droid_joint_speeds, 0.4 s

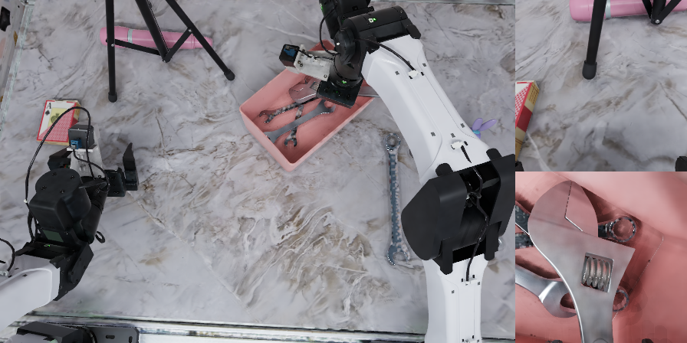R joints 20 140 130 -68 5 -53, 496 -138 70, 22 0 -97, 93 -31 21, 44. L joints -8 82 16 38 -12 2, 350 292 69, 88 9 -46, 4 -99 -13, 93. Camera 138 -12 732, 26 2 -96, 5 -100 -1

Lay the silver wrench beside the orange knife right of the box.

[0.00, 0.00, -0.01, 0.00, 0.00, 0.00, 0.52, 0.00, 0.00, 0.00, 0.00, 0.00, 0.00, 0.00]
